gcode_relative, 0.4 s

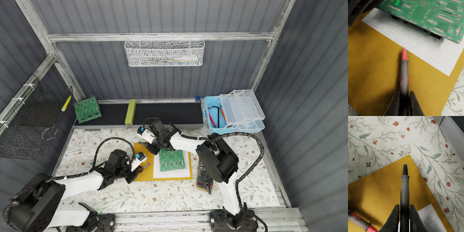R 348 74 69, 27 56 -78, 88 -47 -3, 12. L 237 120 28, 39 -53 -75, -82 -58 -2, 12. Camera -118 -56 891, 63 -1 -78, -3 -100 -1

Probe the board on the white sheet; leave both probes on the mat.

T1 G91 G1 X-0.5 Y4.0 Z-36.1 A-0.4 B0.3 C0.5 S0.0
T2 G91 G1 X0.6 Y-0.7 Z1.0 A0.0 B0.0 C0.0 S0.0
